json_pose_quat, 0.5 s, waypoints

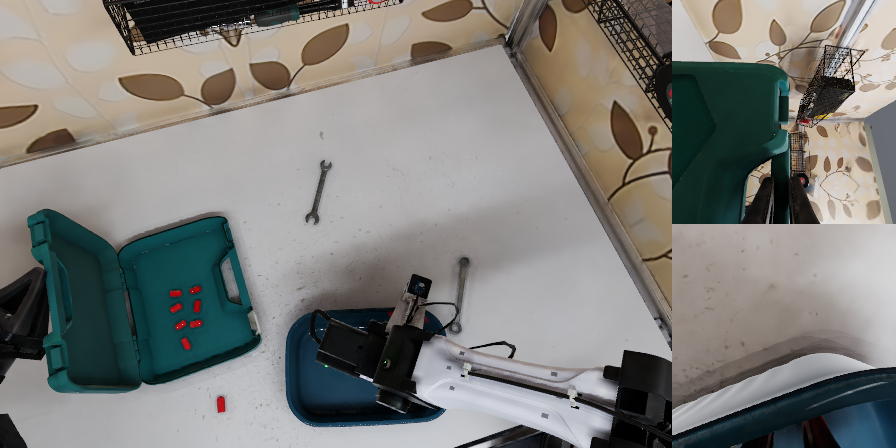R 222 -120 17, 27 -21 -94, -61 -79 -1, 20. L 406 310 214, 73 -68 5, 0 7 100, 14. Camera 159 -4 768, 35 -10 -93, -29 -96 0
{"right": {"position": [0.222, -0.120, 0.017], "rotation": [0.054, 0.931, -0.320, 0.165], "gripper": 0.020}, "left": {"position": [0.406, 0.310, 0.214], "rotation": [0.669, 0.626, 0.291, 0.275], "gripper": 0.014}}

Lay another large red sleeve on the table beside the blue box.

{"right": {"position": [0.206, -0.130, 0.055], "rotation": [0.081, 0.949, -0.276, 0.130], "gripper": 0.000}, "left": {"rotation": [0.669, 0.626, 0.290, 0.275], "gripper": 0.000}}
